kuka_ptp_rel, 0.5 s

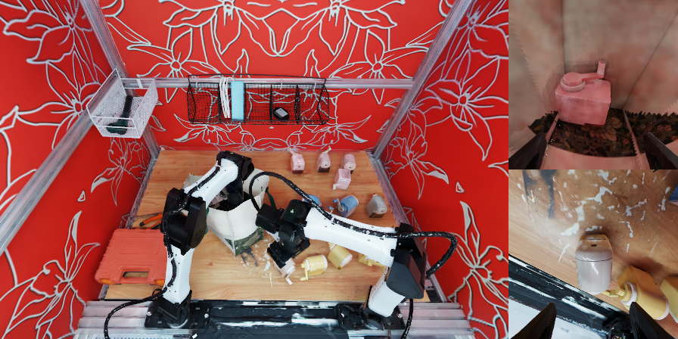R joints 61 99 83 -77 0 25, 148 -40 131, -2 -3 -100, 59 -81 2, 69. L joints -24 118 103 -89 10 -69, 291 125 116, -30 -6 -95, 69 -70 -17, 91. Camera -135 67 880, 65 0 -76, 0 -100 0

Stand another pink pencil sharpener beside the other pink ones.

R: PTP_REL {A1 0.14, A2 -0.17, A3 -0.10, A4 0.17, A5 0.02, A6 0.01}
R: GRIP(69.8)
L: PTP_REL {A1 0.00, A2 0.00, A3 -0.05, A4 0.11, A5 0.00, A6 0.00}
L: GRIP(91.1)
